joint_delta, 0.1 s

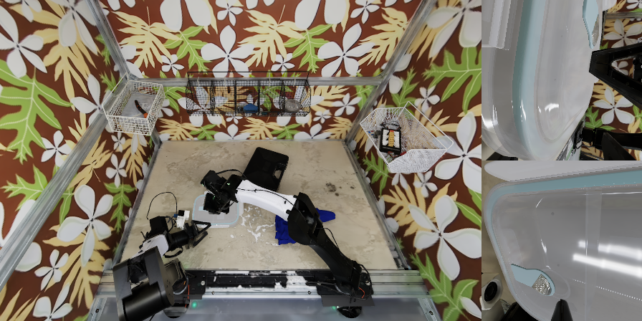R joints 58 138 126 -54 -14 64, 253 204 78, -1 45 -89, -4 -89 -45, 0. L joints 25 67 11 -22 69 -12, 183 217 58, 45 -82 -36, 16 -32 93, 66. Camera -104 63 864, 63 1 -78, 0 -100 -1

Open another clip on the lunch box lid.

R499515487471514502500 L468528519596490435499
